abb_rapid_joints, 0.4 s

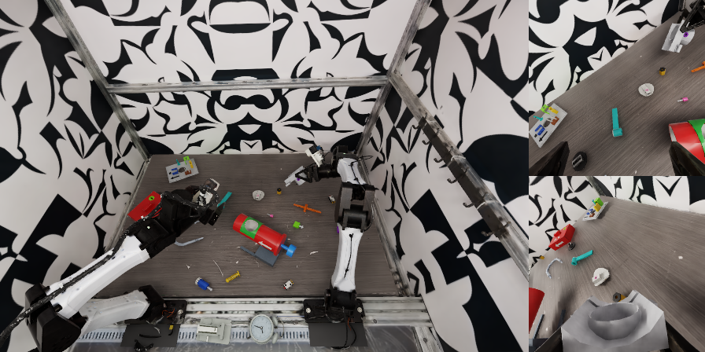R joints -9 137 117 -57 -65 -41, 514 -233 125, 24 88 -41, 73 -44 -53, 68. L joints -39 63 53 -16 -14 14, 307 106 256, 82 -35 -46, -52 -80 -31, 88. Camera -133 -87 921, 62 1 -78, 0 -100 -2
T_ROB_R: MoveAbsJ [-9.3,137.3,116.7,-56.8,-65.3,-40.7], vmax, fine, tool0;
T_ROB_R: g_MoveTo 67.6;
T_ROB_L: MoveAbsJ [-39.2,63.1,53.1,-15.8,-13.9,14.4], vmax, fine, tool0;
T_ROB_L: g_MoveTo 87.9;

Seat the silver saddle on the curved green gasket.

T_ROB_R: MoveAbsJ [-6.5,126.8,108.4,-68.9,-66.5,-10.3], vmax, fine, tool0;
T_ROB_R: g_MoveTo 26.4;
T_ROB_L: MoveAbsJ [-51.9,80.7,80.0,-40.7,-8.6,32.1], vmax, fine, tool0;
T_ROB_L: g_MoveTo 85.1;
